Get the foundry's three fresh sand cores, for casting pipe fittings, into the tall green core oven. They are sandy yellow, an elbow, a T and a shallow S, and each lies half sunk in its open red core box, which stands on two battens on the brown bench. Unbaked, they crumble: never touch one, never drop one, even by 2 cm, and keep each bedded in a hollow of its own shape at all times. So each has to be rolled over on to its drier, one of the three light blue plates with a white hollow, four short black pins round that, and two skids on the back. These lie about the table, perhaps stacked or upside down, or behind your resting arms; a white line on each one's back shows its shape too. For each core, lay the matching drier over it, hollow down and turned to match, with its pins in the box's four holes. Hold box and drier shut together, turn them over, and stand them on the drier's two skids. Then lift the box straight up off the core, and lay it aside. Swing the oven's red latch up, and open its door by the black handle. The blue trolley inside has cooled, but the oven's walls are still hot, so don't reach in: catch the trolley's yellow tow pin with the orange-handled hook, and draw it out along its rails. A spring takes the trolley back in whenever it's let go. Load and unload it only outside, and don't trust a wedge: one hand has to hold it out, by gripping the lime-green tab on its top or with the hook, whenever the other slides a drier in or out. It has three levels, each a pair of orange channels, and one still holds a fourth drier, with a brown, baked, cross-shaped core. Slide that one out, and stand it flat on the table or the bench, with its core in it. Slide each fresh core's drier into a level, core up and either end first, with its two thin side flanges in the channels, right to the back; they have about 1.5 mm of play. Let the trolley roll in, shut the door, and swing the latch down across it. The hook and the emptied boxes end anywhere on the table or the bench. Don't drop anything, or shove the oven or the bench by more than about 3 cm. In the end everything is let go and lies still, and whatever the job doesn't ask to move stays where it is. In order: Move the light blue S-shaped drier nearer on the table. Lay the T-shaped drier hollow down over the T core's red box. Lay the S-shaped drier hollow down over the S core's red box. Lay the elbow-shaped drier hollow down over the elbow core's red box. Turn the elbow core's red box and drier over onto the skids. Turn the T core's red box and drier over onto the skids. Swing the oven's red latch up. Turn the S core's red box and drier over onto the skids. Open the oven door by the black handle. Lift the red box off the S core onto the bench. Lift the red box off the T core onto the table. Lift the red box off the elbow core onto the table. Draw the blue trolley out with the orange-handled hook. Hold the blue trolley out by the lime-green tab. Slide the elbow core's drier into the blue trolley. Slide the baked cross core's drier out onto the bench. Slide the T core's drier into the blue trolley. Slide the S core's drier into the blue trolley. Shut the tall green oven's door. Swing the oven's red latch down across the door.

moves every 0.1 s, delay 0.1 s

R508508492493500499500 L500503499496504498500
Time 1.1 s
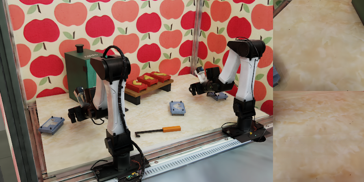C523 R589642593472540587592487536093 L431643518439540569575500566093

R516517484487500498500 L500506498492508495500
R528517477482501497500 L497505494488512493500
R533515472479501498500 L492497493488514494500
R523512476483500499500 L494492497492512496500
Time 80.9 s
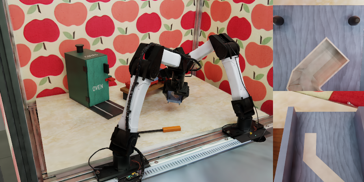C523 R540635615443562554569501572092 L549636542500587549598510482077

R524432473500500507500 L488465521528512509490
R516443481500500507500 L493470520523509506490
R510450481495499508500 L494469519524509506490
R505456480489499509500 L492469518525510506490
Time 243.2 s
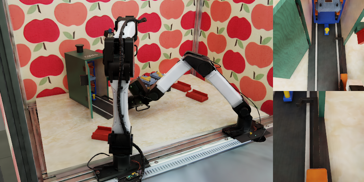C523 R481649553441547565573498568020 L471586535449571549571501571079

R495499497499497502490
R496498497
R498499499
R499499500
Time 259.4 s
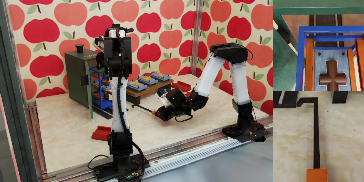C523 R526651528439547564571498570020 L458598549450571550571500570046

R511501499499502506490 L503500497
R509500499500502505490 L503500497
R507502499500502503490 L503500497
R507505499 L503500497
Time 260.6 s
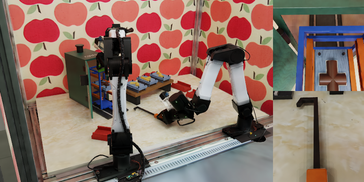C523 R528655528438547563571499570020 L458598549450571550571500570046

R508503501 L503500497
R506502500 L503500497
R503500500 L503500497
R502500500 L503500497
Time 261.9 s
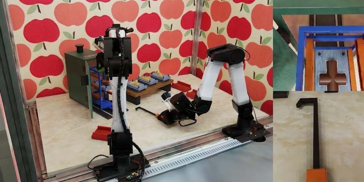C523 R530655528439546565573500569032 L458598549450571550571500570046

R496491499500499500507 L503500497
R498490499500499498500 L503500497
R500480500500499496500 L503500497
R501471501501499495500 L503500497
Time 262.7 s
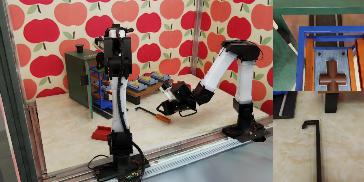C523 R529640528438545565573501569043 L458598549450571550571500570046

R499483512513497491500 L503500497
R500498516517496488500 L503500497
R497499518520496487500 L503500497
R495499519522495487500 L503500497
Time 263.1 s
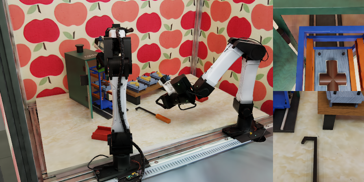C523 R528634531439541568571490570043 L458598549450571550571500570046

R494496520524494486500 L503500497
R494492520525493487500 L503500497
R492491519525492487495 L503499497
R490492517525491487495 L503500497
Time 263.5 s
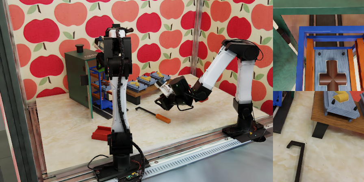C523 R527634536441535573564466569043 L458598549450571550571500570046

R490491516525491487500 L503500497
R490491516525490487500 L503500497
R490490516525490487500 L503500497
R489490515525490487500 L503500497
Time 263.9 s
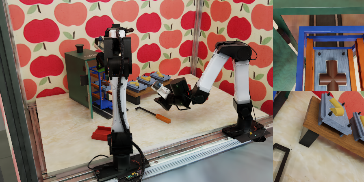C523 R526634541441528576555445563039 L458598549450571550571500570046

R489490514526489487500 L503500497
R489490514526489487500 L503500497
R487488514526489488495 L503500497
R485485514527489489495 L503500497
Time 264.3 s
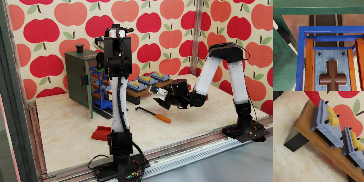C523 R525634547440519577541424551039 L458598549450571550571500570046

R486486513526489489500 L503500497
R487486512525490489500 L503500497
R487486511524490489500 L503500497
R487486511524490490500 L503500497
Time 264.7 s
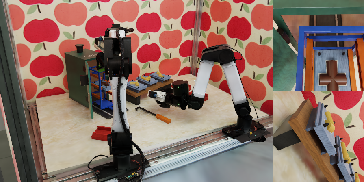C523 R524635553437512577523408532034 L458598549450571550571500570046

R486487511523490490500 L503500497
R487488510522490490500 L503500497
R487489509520491491500 L503500497
R486490509518491492500 L503500497
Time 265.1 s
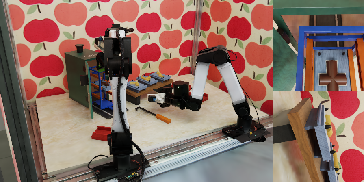C523 R523636558435507575510402518034 L458598549450571550571500570046

R484491508514492494500 L503500497
R484491507511493496500 L503500497
R484491506508494498500 L503500497
R487492504506495499500 L503500497
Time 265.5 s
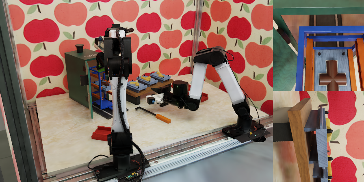C523 R521635561432504573500400505034 L458598549450571550571500570046

R488493504505495500500 L503500497
R488494505504496501500 L503500497
R487495506503496501500 L503500497
R488494505503496501500 L503500497
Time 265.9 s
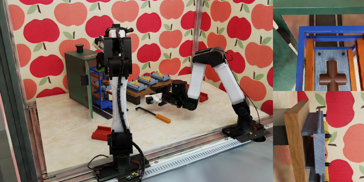C523 R519635563432502573499400502034 L458598549450571550571500570046

R490494503502496501500 L503500497
R492496501502496501500 L503500497
R493497500502496500500 L503500497
R493497500502496500500 L503500497
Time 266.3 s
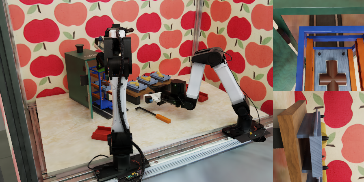C523 R518634564432501573500400501034 L458598549450571550571500570046

R493496500502496500500 L503500497
R494497500501497500500 L503500497
R496499500 L503500497
R498500499 L503500497
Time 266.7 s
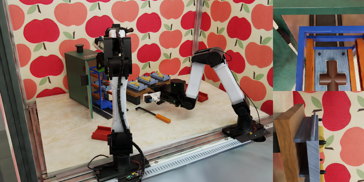C523 R517633564430500571500400500034 L458598549450571550571500570046

L503500497
L503500497
L503500497
L503500497
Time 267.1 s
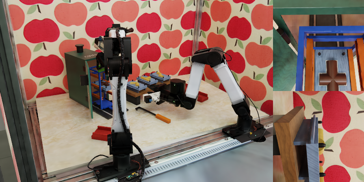C523 R517633564429500570500400500034 L458598549450571550571500570046

L503500497
L503500497
L503500497
L503500497
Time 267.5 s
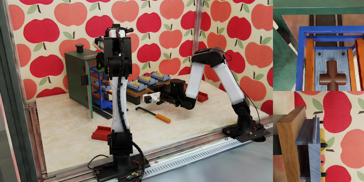C523 R517634564429501570499400500034 L458598549450571550571500570046

R496500505 L503500497
R493500508 L503500497
R492500510501501501500 L503500497
R492503508 L503500497
R493504506 L503500497
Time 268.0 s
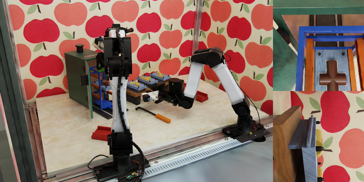C523 R515632566430499571501400500034 L458598549450571550571500570046

R493502506 L503500497
R495501504 L503500497
R495502505 L503500497
R494503504500500499500 L503500497
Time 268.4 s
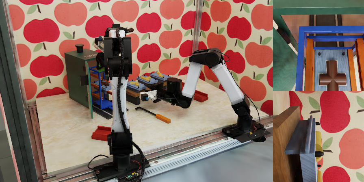C523 R513632568430499572501400499034 L458598549450571550571500570046

R494503505 L503500497
R496502503 L503500497
R499503502 L503500497
R499503500 L503500497
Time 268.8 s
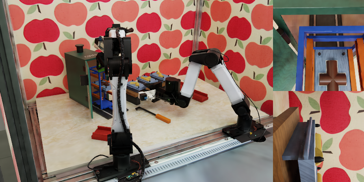C523 R511632570430499572501400499034 L458598549450571550571500570046

R499503500 L503500497
R499502500 L503500497
R499502500 L503500497
R499502500 L503500497
L503500497
L503500497
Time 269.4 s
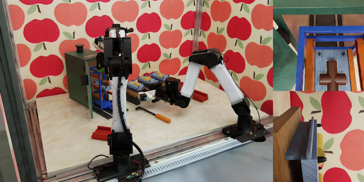C523 R511633570430499572500400499034 L458598549450571550571500570046

L503500497
L503500497
L503500497
R499500501 L503500497
R498501502 L503500497
R496501503 L503500497
R496501504 L503500497
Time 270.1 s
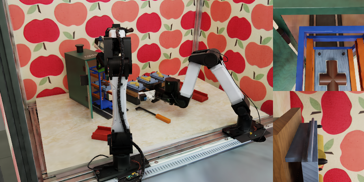C523 R511633570430499572500400499034 L458598549450571550571500570046

R495501505 L503500497
R495501505 L503500497
R494501506 L503500497
R494501506 L503500497
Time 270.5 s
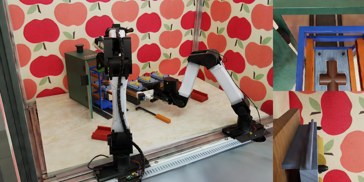C523 R509633572430499572501400499034 L458598549450571550571500570046

R495500505 L503500497
R497501503 L503500497
R499502501 L503500497
R499502500 L503500497
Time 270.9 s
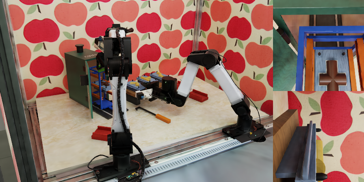C523 R508632573430499572501400499034 L458598549450571550571500570046

L503500497
L503500497
L503500497
L503500497
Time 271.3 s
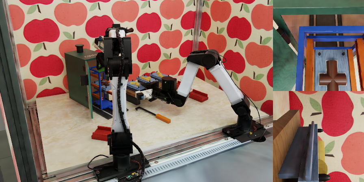C523 R507633573430499572500400499034 L458598549450571550571500570046

L503500497
R500501500500499500488 L503500497
R500502500500500500488 L503500497
R500503500500500500487 L503500497
R500502500500500500492 L503500497
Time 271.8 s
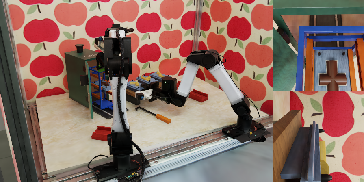C523 R507633573430500571500400499023 L458598549450571550571500570046

R501500500500500501492 L503500497
R501499500500500501495 L503500497
R501500500500500501494 L503500497
R501500500500500501494 L503500497
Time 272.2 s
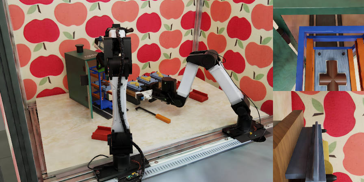C523 R507634573430500571499400500014 L458598549450571550571500570046

R502495499500500501493 L503500497
R504489498501500502490 L503500497
R504486498 L503500497
R504484498500500501490 L503500497
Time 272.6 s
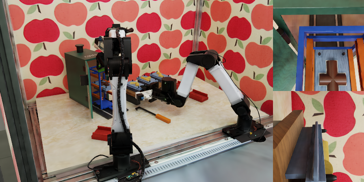C523 R507634573430500571499400500014 L458598549450571550571500570046

R505480498500501500490 L503500497
R506475499500502500490 L503500497
R507462496 L503500497
R507450494502502504490 L503500497
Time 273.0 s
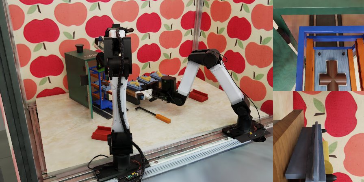C523 R508634573430502571497400501014 L458598549450571550571500570046

R513440483503502507490 L503500497
R520436474504503510490 L503500497
R522449463503503508490 L503500497
R519460459502503507490 L503500497
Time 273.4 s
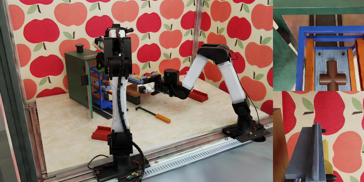C523 R511621569430501572499400500014 L458598549450571550571500570046

R514469468502503507490 L503500497
R512474477502503507490 L503500497
R511477487502504507490 L503500497
R511477490502504508490 L503500497
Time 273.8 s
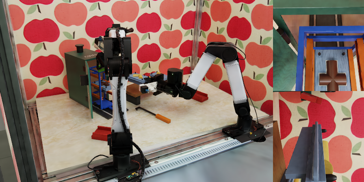C523 R512617558429500570500400499014 L458598549450571550571500570046

R510476483501505509490 L503500497
R509475474501505509490 L503500497
R504479466501504509490 L503500497
R501483463501504510490 L503500497
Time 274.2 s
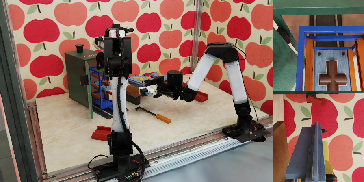C523 R512619552430501572498400500014 L458598549450571550571500570046

R501485470500505510490 L503500497
R500491471500505508490 L503500497
R498497470499505506490 L503500497
R498494476499505507490 L503500497
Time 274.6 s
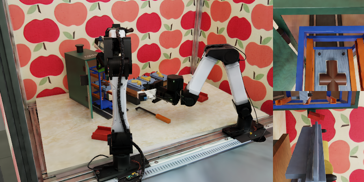C523 R510619541430500571500400500014 L458598549450571550571500570046

R497490479499504508490 L503500497
R497489484499503508490 L503500497
R498488488499503508490 L503500497
R498489489499503508490 L503500497
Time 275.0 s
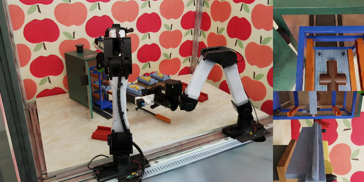C523 R507623532430501572499400500014 L458598549450571550571500570046

R496492487499503508490 L503500497
R494494484499503508490 L503500497
R487503481499502506490 L503500497
R482510480499502505490 L503500497
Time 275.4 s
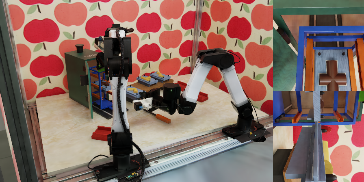C523 R504625528431500572499400500014 L458598549450571550571500570046

R486507485499502505490 L503500497
R487508490499502504490 L503500497
R489505494499501504490 L503500497
R487504495499501504490 L503500497
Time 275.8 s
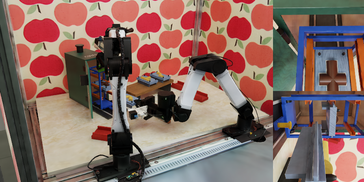C523 R498633523430502571497400499014 L458598549450571550571500570046

R492500495499501504490 L503500497
R493499498499501504490 L503500497
R493498500499501505490 L503500497
R492498501499501505490 L503500497
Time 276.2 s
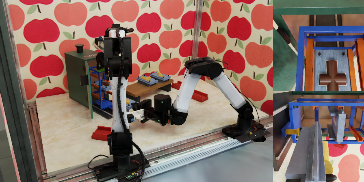C523 R495637523430502571496400499014 L458598549450571550571500570046

R493499502499501504490 L503500497
R496495501499501505490 L503500497
R496493502499501505490 L503500497
R496493504499501505490 L503500497
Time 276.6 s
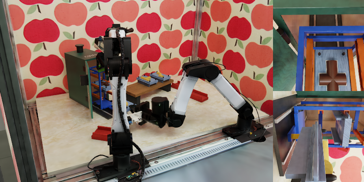C523 R493639522430503571495400499014 L458598549450571550571500570046

R495494505499501505490 L503500497
R495495505499501505490 L503500497
R497493503499501505490 L503500497
R498492501499500505490 L503500497
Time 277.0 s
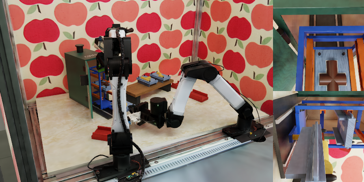C523 R492640524431503572496400499014 L458598549450571550571500570046

R499489500499500505490 L503500497
R499489500499500505490 L503500497
R499489500499500505490 L503500497
R499489500499500505490 L503500497
R499489500499500505490 L503500497
R499490500499500505490 L503500497
R499491500499500504490 L503500497
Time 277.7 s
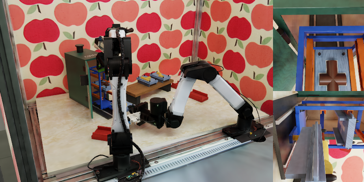C523 R491640524431502572497400500014 L458598549450571550571500570046

R500493500 L503500497
R500495500 L503500497
R500496500 L503500497
R500496500 L503500497
